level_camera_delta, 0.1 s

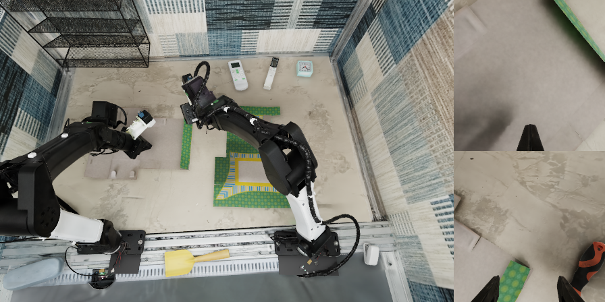R -118 731 451, -39 78 50, 87 13 48, 53. L -271 764 324, 45 86 21, 72 -21 -66, 0. Camera 807, 1 93 37, 100 -1 0

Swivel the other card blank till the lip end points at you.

R476511473476459505505 L498503498499500501501
